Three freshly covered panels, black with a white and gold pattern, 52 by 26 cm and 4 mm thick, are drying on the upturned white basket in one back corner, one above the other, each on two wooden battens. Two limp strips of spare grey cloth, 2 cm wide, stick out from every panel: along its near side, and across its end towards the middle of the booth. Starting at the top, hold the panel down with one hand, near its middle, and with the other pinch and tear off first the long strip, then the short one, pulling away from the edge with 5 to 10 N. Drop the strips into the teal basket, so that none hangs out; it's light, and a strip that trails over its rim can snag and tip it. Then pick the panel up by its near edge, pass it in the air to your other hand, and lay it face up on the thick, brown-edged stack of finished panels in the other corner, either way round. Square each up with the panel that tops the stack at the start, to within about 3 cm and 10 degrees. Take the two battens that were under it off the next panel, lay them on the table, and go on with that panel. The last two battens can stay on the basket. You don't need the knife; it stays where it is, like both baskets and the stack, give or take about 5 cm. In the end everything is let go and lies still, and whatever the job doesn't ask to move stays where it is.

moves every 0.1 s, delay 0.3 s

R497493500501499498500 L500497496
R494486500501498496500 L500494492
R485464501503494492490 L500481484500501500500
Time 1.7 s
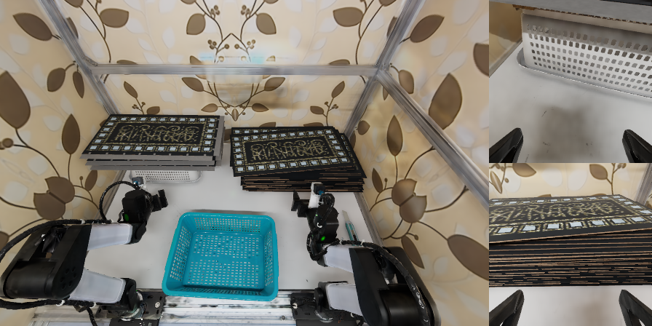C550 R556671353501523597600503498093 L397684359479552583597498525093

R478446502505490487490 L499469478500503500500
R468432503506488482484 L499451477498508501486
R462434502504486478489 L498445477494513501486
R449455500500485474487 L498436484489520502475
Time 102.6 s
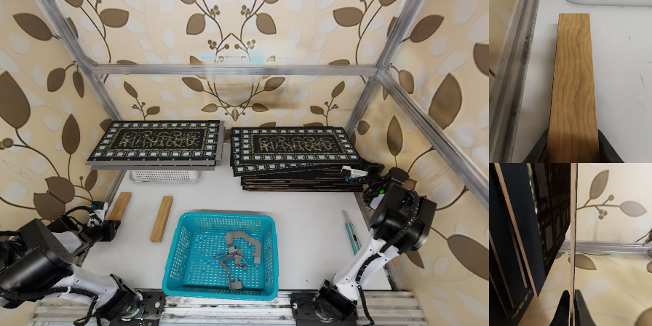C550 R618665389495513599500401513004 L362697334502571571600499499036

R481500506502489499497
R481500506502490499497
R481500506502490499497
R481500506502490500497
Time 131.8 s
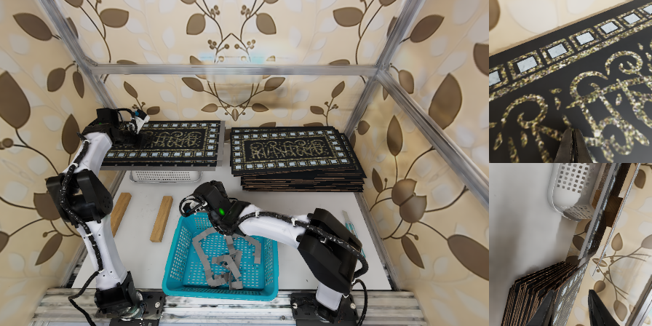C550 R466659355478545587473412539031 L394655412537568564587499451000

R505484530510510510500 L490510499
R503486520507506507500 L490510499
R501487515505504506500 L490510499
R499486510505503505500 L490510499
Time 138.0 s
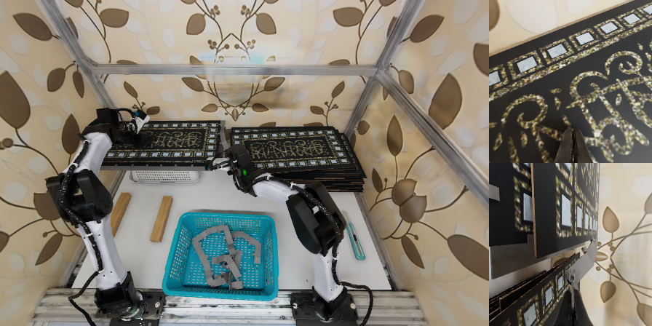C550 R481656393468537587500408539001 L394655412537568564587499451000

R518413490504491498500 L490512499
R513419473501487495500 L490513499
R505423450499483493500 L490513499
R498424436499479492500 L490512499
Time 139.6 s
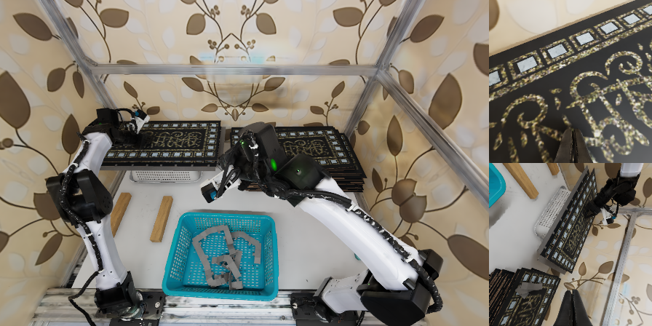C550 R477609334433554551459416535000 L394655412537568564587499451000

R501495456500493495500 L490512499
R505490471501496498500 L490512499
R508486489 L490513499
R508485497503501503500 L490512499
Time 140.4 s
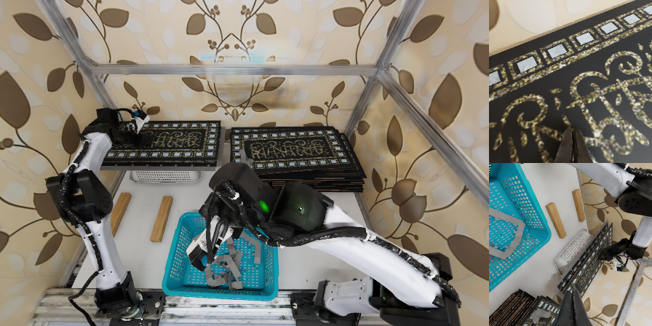C550 R470613303432566530440425528000 L394655412537568564587499451000

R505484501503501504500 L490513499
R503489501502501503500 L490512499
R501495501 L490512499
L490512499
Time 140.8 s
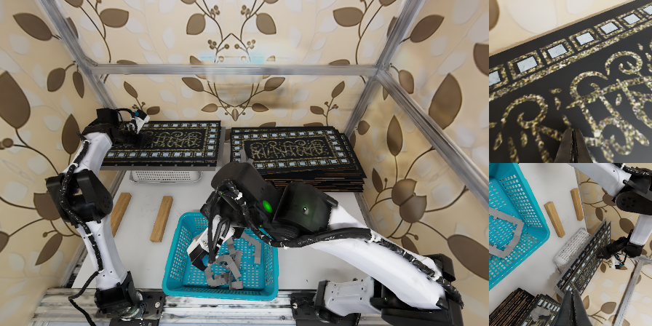C550 R471611303431565532442424528000 L394655412537568564587499451000

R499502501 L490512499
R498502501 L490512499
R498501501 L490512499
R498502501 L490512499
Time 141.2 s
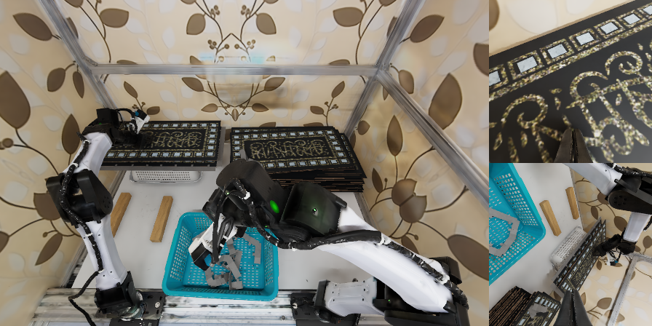C550 R472608303430563533443422527000 L394655412537568564587499451000

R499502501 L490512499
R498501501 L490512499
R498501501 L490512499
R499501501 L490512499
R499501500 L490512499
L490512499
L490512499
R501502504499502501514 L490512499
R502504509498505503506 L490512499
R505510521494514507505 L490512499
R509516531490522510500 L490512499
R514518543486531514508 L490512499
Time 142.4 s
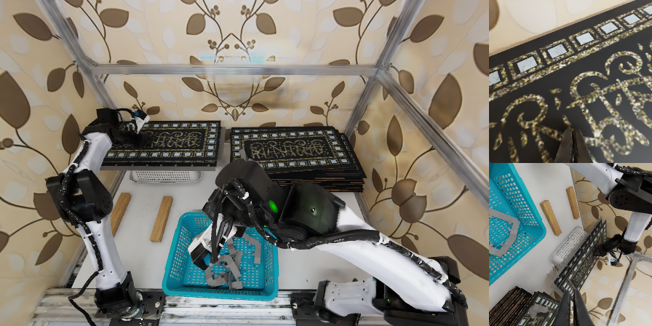C550 R472609303430563533444422528005 L394655412537568564587499451000

R515515549485536519508 L490512499
R515515553484540521511 L490512499
R515515554483541523507 L490512499
R515515555483542523510 L490512499
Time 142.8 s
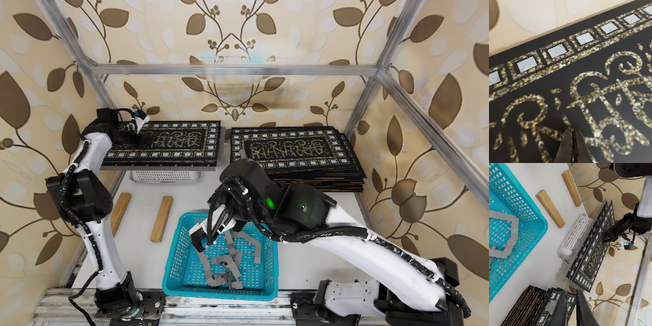C550 R474616313434563541457423547009 L394655412537568564587499451000

R515518557483543523507 L490512499
R514524557482543522510 L490512499
R515527557481543521507 L490512499
R517527556481543521510 L490512499
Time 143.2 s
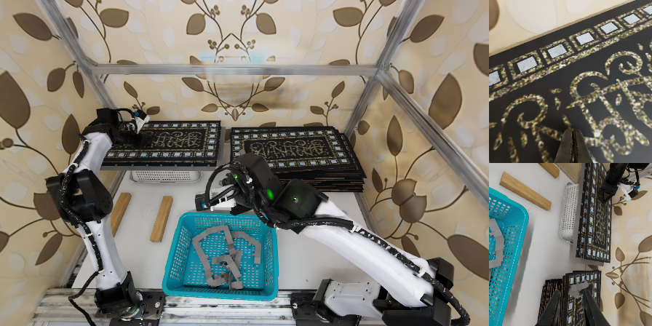C550 R479621329442559556496429570022 L394655412537568564587499451000

R518524555482543522507 L490512499
R518518555484544523510 L490512499
R518514555485544523507 L490512499
R517516554485543522509 L490512499
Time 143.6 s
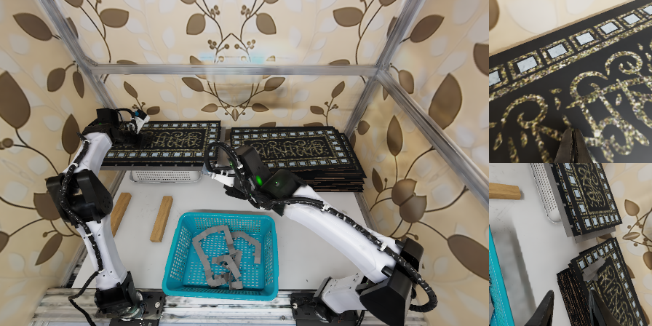C550 R484632346459564565538447576035 L394655412537568564587499451000

R519522552484541520506 L490512499
R518530548484537517506 L490512499
R517534546485533514500 L490512499
R515537544486528511500 L490512499
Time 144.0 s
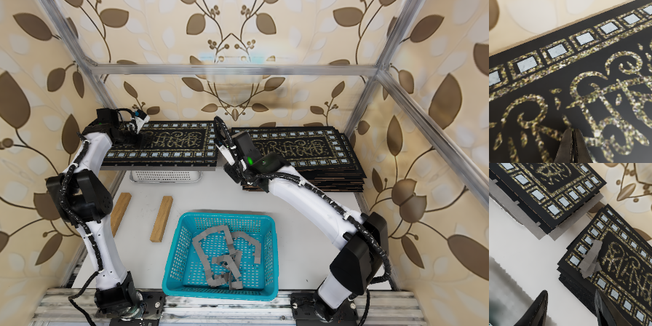C550 R487637364474568569576470558046 L394655412537568564587499451000

R513538543488525510500 L490512499
R512536538489522508500 L490512499
R511533533490519507500 L490512499
R508525523492514505500 L490512499
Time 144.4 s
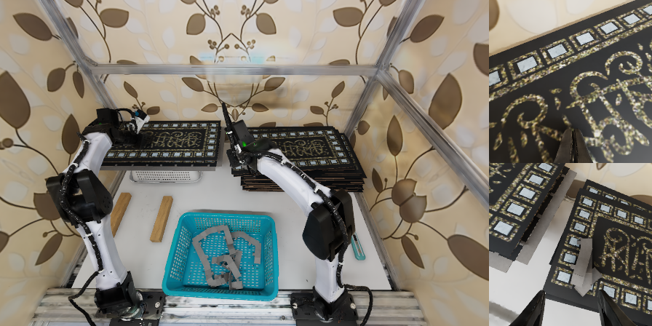C550 R491647381485574566594490533050 L394655412537568564587499451000

R507518514494510504500 L490512499
R506512504495505502500 L490512499
R505507500496503501500 L490512499
R505506499497501500500 L490512499
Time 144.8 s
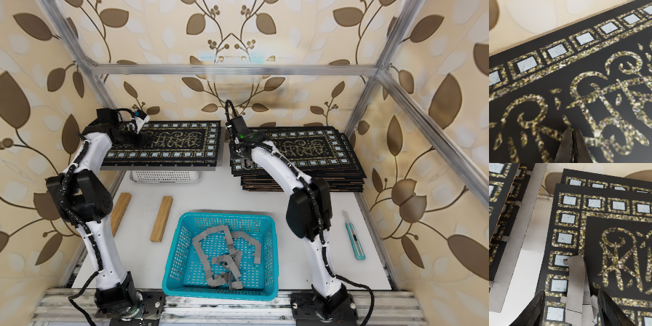C550 R492656393491578562599499516050 L394655412537568564587499451000

R504506500 L490513499
R505507499497501499500 L490512499
R505507500497501498500 L490512499
R504506500 L490512499
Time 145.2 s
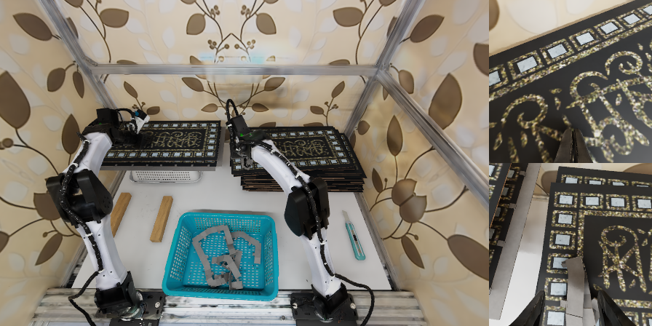C550 R492657394491578561599501513050 L394655412537568564587499451000

R503504500 L490512499
R502503499 L490512499
L490512499
L490512499
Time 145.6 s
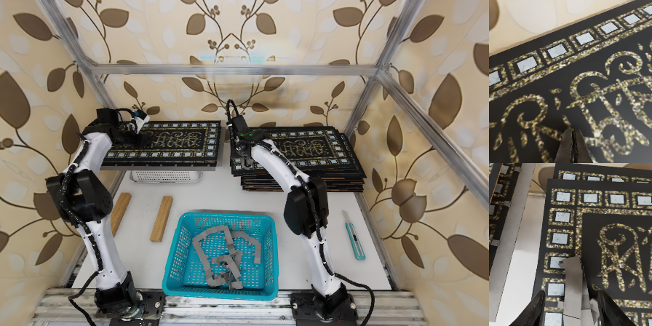C550 R493658394492580560599501512050 L394655412537568564587499451000

L490512499
L490512499
R500502503500499500500 L490512499
R501505505499498500500 L490512499
R501511509498496500500 L490512499
R500517512497494500500 L490512499
R499520510498494500500 L490512499
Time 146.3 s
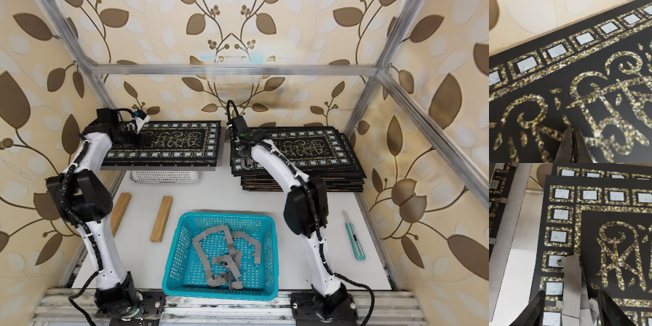C550 R494659394493580559599500512050 L394655412537568564587499451000

R497520506498495500500 L490512499
R495517503500496500500 L490512499
R494518501501497500500 L490512499
R495518500 L490512499
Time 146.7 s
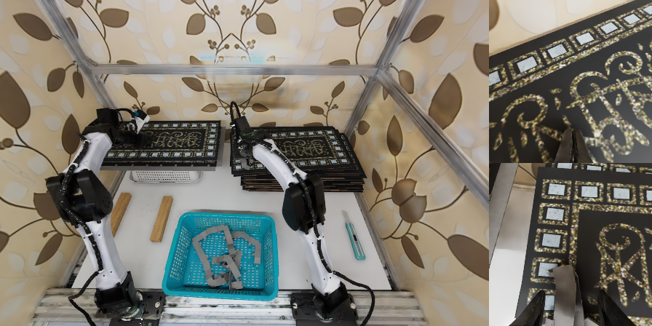C550 R495664397492582557599500514050 L394655412537568564587499451000

R496512500 L490512499
R496507501501498501460 L490512499
R497507499500498500460 L490512499
R498508496498498500467 L490513499
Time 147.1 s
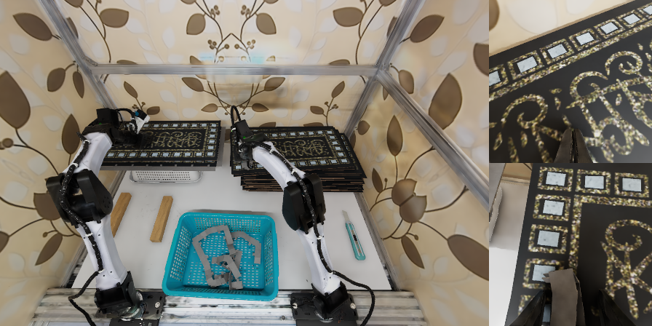C550 R495668398491582557599500515050 L394655412537568564587499451000

R498507496498498499476 L490512499
R498507496498498499476 L490512499
R498507496498498499476 L490512499
R498503495499498500490 L490512499
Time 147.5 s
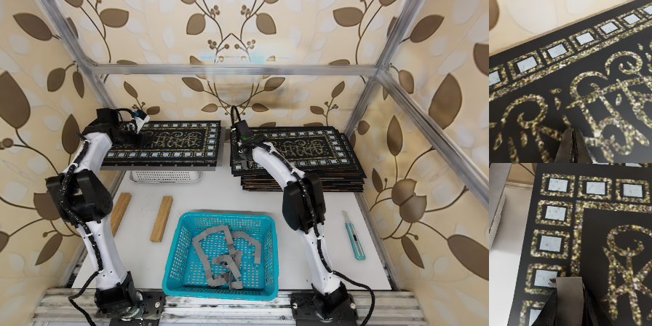C550 R494668398490581558599501515025 L394655412537568564587499451000

R499499495 L490512499
R500487493502499500490 L490512499
R501476491504500500490 L490512499
R501459486507497499490 L490512499
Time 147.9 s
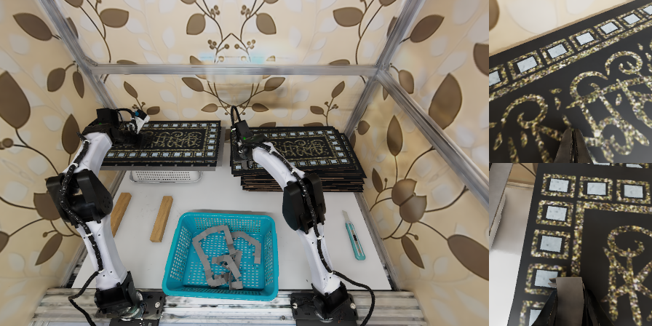C550 R494668399490581558599501516025 L394655412537568564587499451000

R500443483511495499490 L490512499
R497423477516488496490 L490512499
R494408473521482494490 L490512499
R491400470524475491490 L490512499
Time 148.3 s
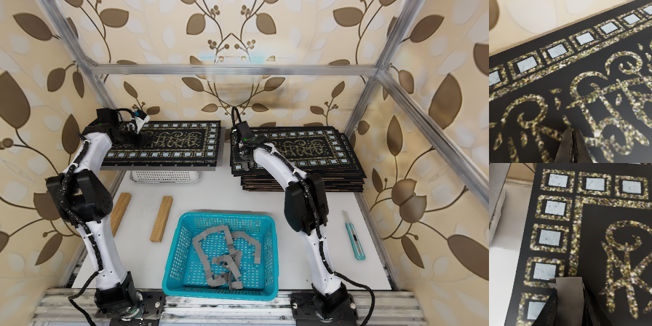C550 R495667396490581558599500517025 L394655412537568564587499451000

R491400468526472489490 L490512499
R492410469525472488490 L490512499
R492420469523473487490 L490512499
R492437476518478490490 L490512499
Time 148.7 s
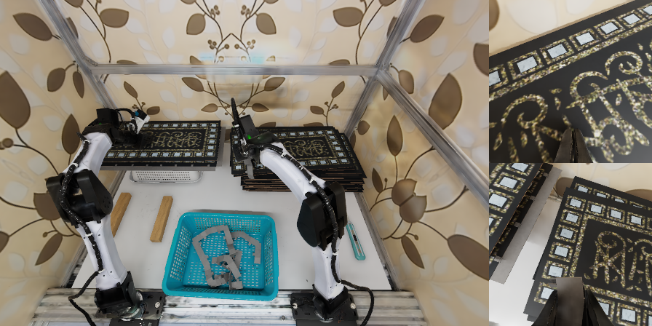C550 R494647387484573566593490534025 L394655412537568564587499451000

R493452482514483493490 L490512499
R495468489509489496490 L490512499
R496475492507493499490 L490512499
R497476493506496501490 L490512499
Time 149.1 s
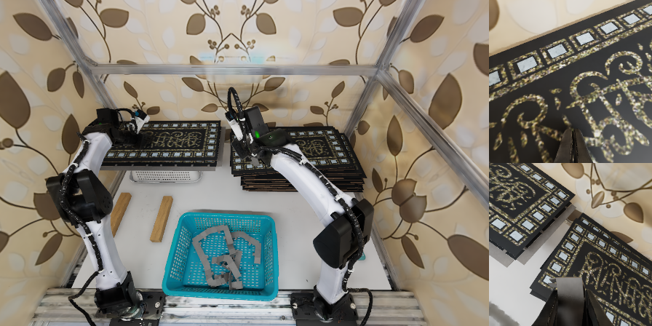C550 R493627379475563573580471552025 L394655412537568564587499451000

R497476493505497502490 L490512499
R498476494505498503490 L490512499
R498476494505499503490 L490512499
R498476495505499503490 L490512499
